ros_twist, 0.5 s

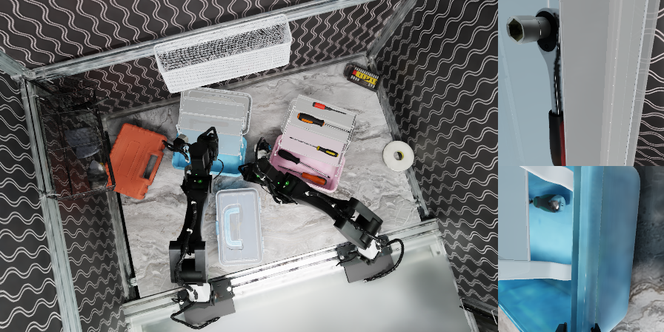R 407 57 72, 50 55 -67, -24 -66 -72, 14. L 550 130 148, 81 -36 -47, 43 -18 88, 19. Camera 212 85 1246, 17 -4 -98, -26 -97 0

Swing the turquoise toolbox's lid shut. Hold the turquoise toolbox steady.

right_twist: {linear: {x: 0.000, y: 0.000, z: 0.000}, angular: {x: 0.00, y: 0.00, z: 0.00}}
right_gripper: {position: 0.009}
left_twist: {linear: {x: -0.069, y: 0.027, z: -0.006}, angular: {x: 0.01, y: 0.00, z: 0.01}}
left_gripper: {position: 0.015}
